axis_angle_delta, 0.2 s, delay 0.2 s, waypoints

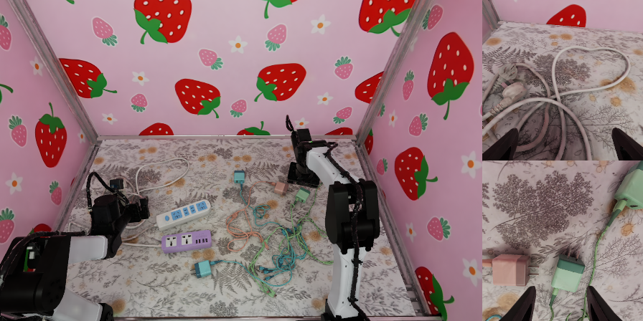R 452 -275 80, 25 -13 -96, -29 -95 6, 54. L 386 314 72, 88 3 -48, 6 -100 6, 95. Camera -126 -54 887, 65 0 -76, -1 -100 0

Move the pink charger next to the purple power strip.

right position: -0.1 1.7 1.6; rotation: -0.01 0.26 0.97 22.8; gripper: 5.5
left position: 0.0 0.0 0.0; rotation: -0.07 -0.99 0.07 0.1
